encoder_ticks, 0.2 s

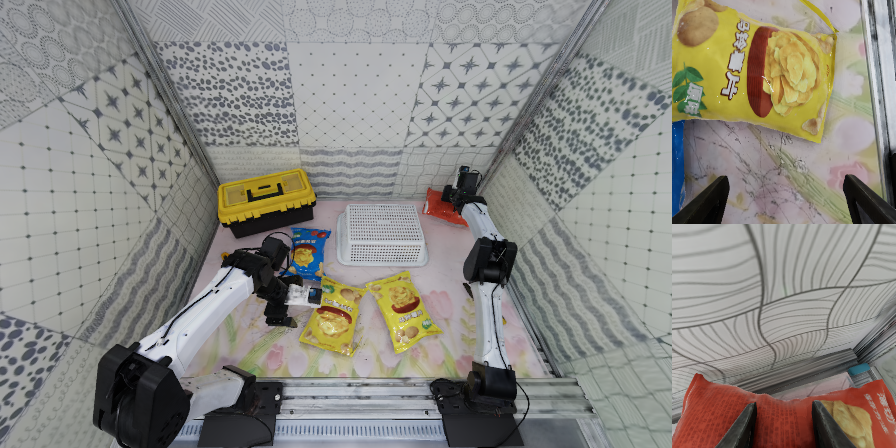R joints -11 160 150 -22 6 4, 711 -442 84, 80 -24 -55, -29 -96 0, 40. L joints -20 75 57 -67 22 78, 196 169 131, -6 -39 -92, -99 15 1, 86. Camera -41 61 799, 63 0 -78, 0 -100 0
1926,3873,3756,1794,2112,2090,40,1817,2903,2701,1291,2295,2934,86

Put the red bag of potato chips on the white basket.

1925,3884,3786,1751,2111,2091,40,1817,2903,2701,1291,2295,2934,86
